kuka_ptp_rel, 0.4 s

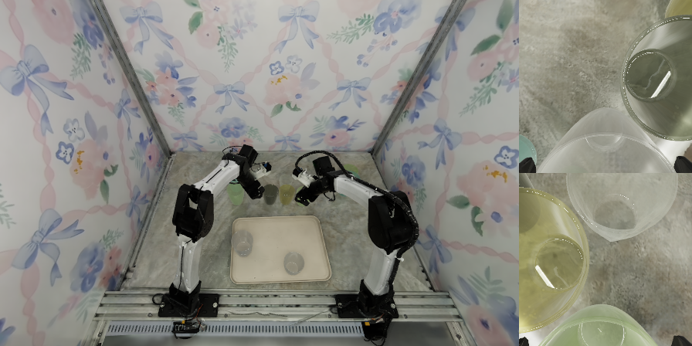R joints 17 111 80 -32 -16 -30, 426 -132 69, 32 38 -87, 76 -65 0, 91. L joints -23 123 106 -55 10 31, 437 89 88, 20 -28 -94, -82 -57 -1, 92. Camera -123 58 873, 64 1 -77, 1 -100 0

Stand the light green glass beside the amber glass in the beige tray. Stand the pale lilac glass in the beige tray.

R: PTP_REL {A1 -0.12, A2 -0.88, A3 0.91, A4 -1.35, A5 0.03, A6 -0.38}
R: GRIP(37.8)
L: PTP_REL {A1 -0.01, A2 0.02, A3 1.26, A4 -1.28, A5 0.14, A6 -0.06}
L: GRIP(40.4)
